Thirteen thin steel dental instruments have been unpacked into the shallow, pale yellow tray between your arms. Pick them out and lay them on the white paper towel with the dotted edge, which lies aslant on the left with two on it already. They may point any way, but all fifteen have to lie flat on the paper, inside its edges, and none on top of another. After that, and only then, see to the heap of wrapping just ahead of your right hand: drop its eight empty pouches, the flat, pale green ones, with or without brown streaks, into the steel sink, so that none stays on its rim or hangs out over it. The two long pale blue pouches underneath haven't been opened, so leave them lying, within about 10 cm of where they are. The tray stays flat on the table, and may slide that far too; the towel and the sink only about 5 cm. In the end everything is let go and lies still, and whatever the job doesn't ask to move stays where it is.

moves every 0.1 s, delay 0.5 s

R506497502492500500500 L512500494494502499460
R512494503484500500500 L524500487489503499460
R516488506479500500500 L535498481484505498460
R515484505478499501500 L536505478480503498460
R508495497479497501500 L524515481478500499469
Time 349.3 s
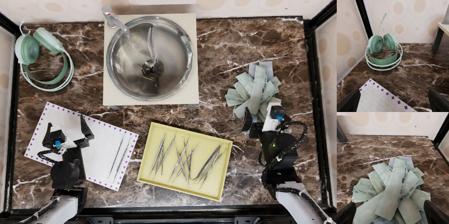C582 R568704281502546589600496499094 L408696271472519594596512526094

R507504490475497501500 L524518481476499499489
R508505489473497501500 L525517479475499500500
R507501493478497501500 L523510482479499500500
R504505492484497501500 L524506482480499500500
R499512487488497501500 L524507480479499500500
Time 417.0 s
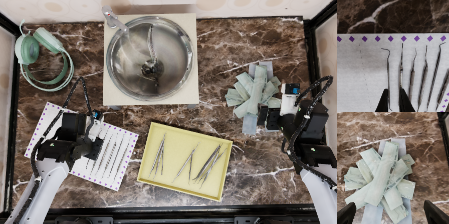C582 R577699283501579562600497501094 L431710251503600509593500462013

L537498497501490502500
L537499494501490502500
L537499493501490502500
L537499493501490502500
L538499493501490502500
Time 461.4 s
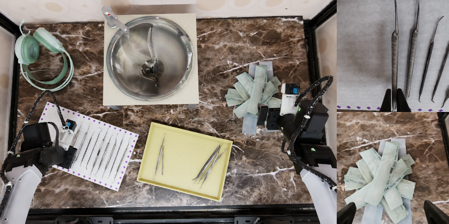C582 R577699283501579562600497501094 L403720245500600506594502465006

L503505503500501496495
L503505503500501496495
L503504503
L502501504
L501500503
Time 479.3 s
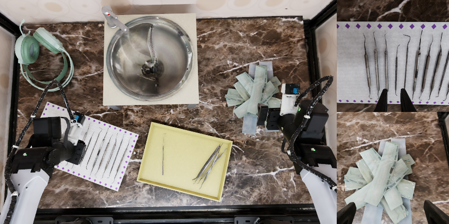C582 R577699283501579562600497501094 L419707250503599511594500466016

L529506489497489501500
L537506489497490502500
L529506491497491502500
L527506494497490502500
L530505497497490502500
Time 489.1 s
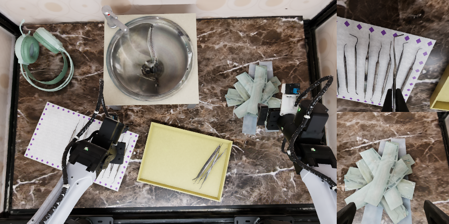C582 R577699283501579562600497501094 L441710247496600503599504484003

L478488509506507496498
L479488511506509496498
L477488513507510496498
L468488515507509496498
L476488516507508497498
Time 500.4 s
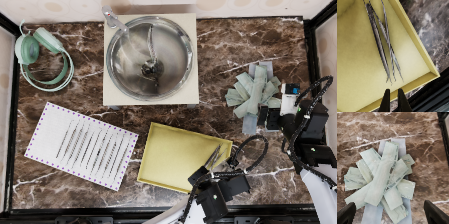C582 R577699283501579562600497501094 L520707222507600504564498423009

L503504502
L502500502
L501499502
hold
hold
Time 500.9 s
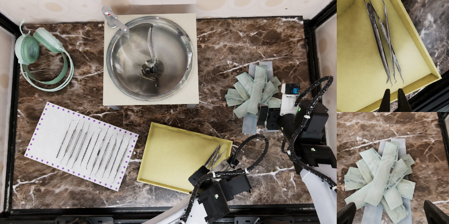C582 R577699283501579562600497501094 L521709222505600504565500424009

hold
L509505510499498500500
L518510520499496500500
L522514525499494500500
L515515524499493502500
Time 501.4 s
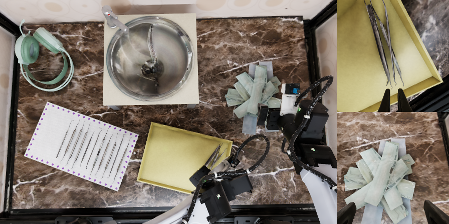C582 R577699283501579562600497501094 L521709222505600506565501424009

L509512521499493502500
L507508518499494502500
L505506515499495502500
L502506512499496502500
L499506510498497502500
L498505508498497502500
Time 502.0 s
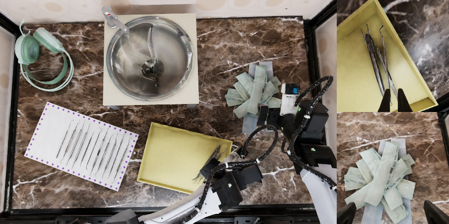C582 R577699283501579562600497501094 L531714230506600506569500428009

L497507506499498502500
L496509504
L495511502
L495511502
L495511502
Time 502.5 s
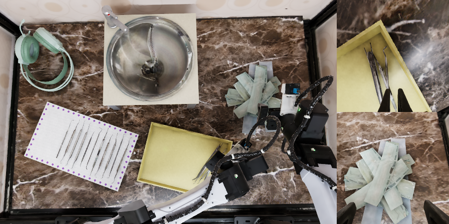C582 R577699283501579562600497501094 L535716234506600507572500430009

L494511502
L494510502
L494509502
L496506502
L498503502
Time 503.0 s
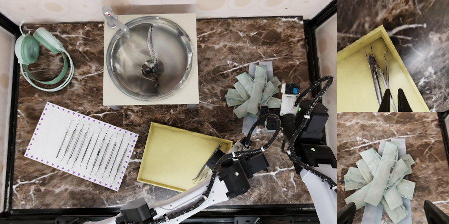C582 R577699283501579562600497501094 L535716235506600507572500431009

L499502501
L499502500
hold
hold
hold
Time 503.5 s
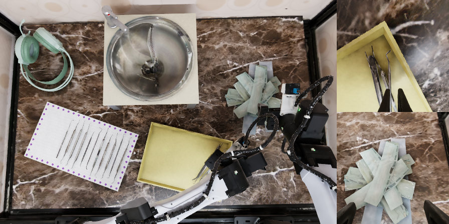C582 R577699283501579562600497501094 L534718235504600506573501431009

L499501501
L499503502
L499505502
L499507501
L500507500
L501506501
L502502501
L502502501
L502502501
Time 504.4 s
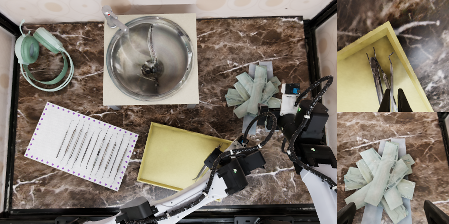C582 R577699283501579562600497501094 L533720236504600506573501432009

L502502501
L502502501
L502502501
L502502501
L502502501
L502502501
L502502501
L502502501
L502502501
L502502501
L502502501500500499491
L502502501500500499491
L503502499
L503502499
L503502499
L503502499
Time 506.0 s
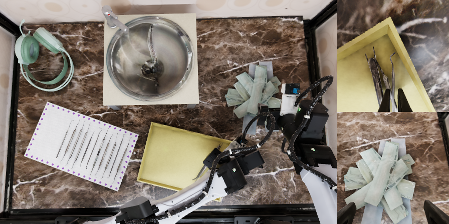C582 R577699283501579562600497501094 L533721236503600506573502432003

L503502499
L503502499
L503502499
L503502499
L503502499
L503502499
L503502499
L503502499
L503502499
L503502499
L503502499
L503502499
L503487499
L503473499
L496453500499499499498
L487436500499498499498
L469446501498497500498
L455458501498496501498
L449463502499496500498
L457466506501497496498
L464471509503499493498
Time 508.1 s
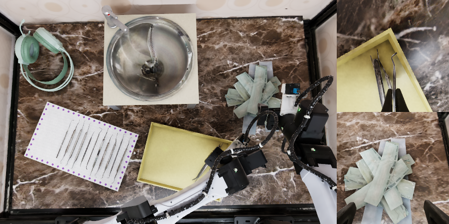C582 R577699283501579562600497501094 L534715237505600507574501432003

L465475509503499493498
L480477507503500493498
L481476507503500493498
L477477507503501494498
L465479505502500495498
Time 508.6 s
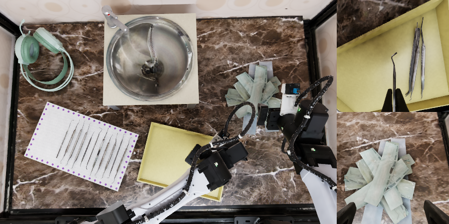C582 R577699283501579562600497501094 L513710239498600504578504438003

L475477505502501495498
L476477507503500495498
L475479507503501495498
L465482505502500496498
L475480505502501496498
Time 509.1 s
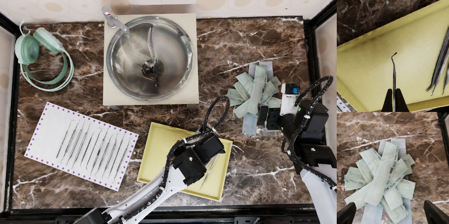C582 R577699283501579562600497501094 L500710242499600504580503441003

L475480506502500495498
L473481504502501495498
L464483500502501496498
L460482500502500496498
L461483500503500496498
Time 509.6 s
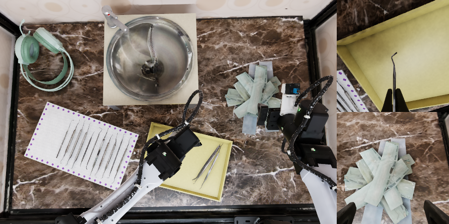C582 R577699283501579562600497501094 L485709245499600504583503445003

L463484498503501496498
L463485497502501497498
L462485498502501497498
L463486498502501497498
L462487497502501497498
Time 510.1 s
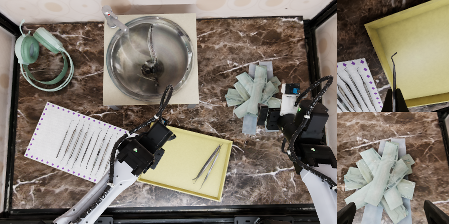C582 R577699283501579562600497501094 L470708247500600504585502448003

L462487497502501497498
L462488497502501497498
L462488500503502497498
L462488503503502497498
L462489507503503498498
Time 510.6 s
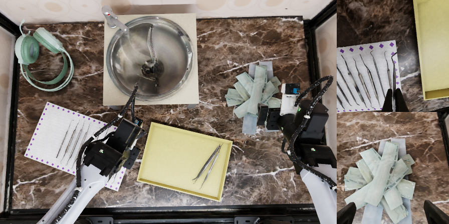C582 R577699283501579562600497501094 L452708246500600504588502453003

L477488506502504498498
L477489505502504498498
L473490505502504498498
L464490507502502498498
L474490506502502498498
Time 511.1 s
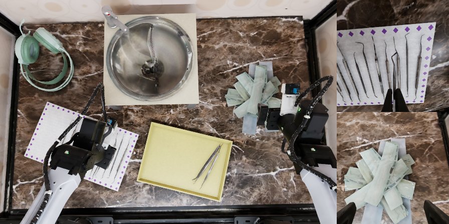C582 R577699283501579562600497501094 L433708247501600505591501458003

L477490510502504499498
L476490516502504498498
L468490522502502498498
L472488520503502499498
L474488520503503499498
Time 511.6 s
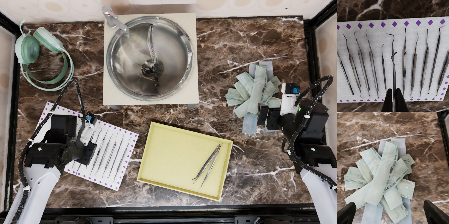C582 R577699283501579562600497501094 L419708249501600505592501462003

L472488520503503498498
L466489523503502498498
L471489518
L479499517502502499498
L485507517502502498498
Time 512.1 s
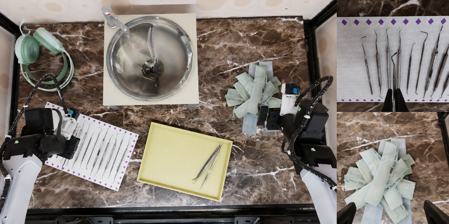C582 R577699283501579562600497501094 L407709254501600504593501463003

L486511519502502498498
L485509521503501499498
L488499520505501500498
L494497517505501500498
L498498513505502499498
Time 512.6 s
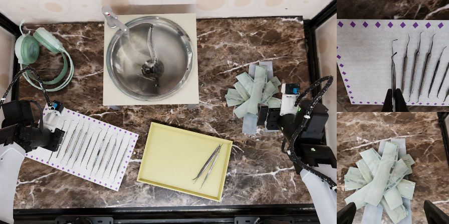C582 R577699283501579562600497501094 L396712259501600504593500464003

L499500510504502499498
L501502508503502499498
L502503505
L503504503
L503504503
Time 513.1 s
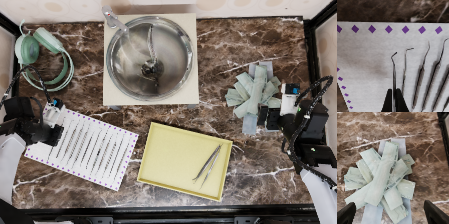C582 R577699283501579562600497501094 L392718263501600504594500465003

L503503503
L503500503
L503497503
L503495503
L503495503
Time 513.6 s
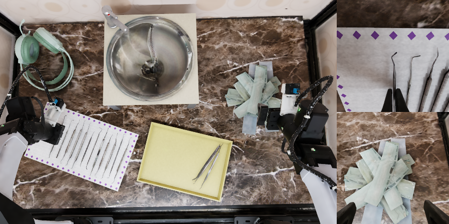C582 R577699283501579562600497501094 L391722264501600506594501465003

L503495502
L503495502
L503495502
L502495502
L500495503
